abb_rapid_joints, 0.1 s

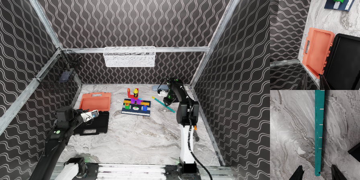R joints 2 139 127 -77 -2 -46, 476 -286 62, 1 3 -100, 74 -67 -2, 46. L joints 3 48 42 -27 12 74, 294 286 221, 81 -16 -56, -58 -29 -76, 22. Camera -82 -44 870, 66 4 -75, 3 -100 -3
T_ROB_R: MoveAbsJ [1.8,139.0,126.8,-76.5,-1.8,-46.2], vmax, fine, tool0;
T_ROB_R: g_MoveTo 45.6;
T_ROB_L: MoveAbsJ [2.8,48.5,41.6,-27.4,12.2,74.4], vmax, fine, tool0;
T_ROB_L: g_MoveTo 21.7;

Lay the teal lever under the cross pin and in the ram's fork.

T_ROB_R: MoveAbsJ [1.5,138.7,126.5,-77.0,0.1,-46.0], vmax, fine, tool0;
T_ROB_R: g_MoveTo 44.7;
T_ROB_L: g_MoveTo 21.5;
